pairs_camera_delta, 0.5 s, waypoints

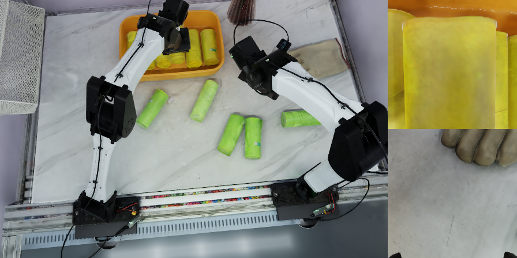R 214 -152 869, 30 -15 94, 81 56 -17, 77. L -55 -279 948, 10 -13 99, 99 -11 -12, 41. Camera 909, -1 -30 -95

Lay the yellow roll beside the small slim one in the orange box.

R: grip=+1 | L: position x=+7 y=+1 z=+50 rotation rx=+1.7 ry=+0.6 rz=-0.2 grip=-41
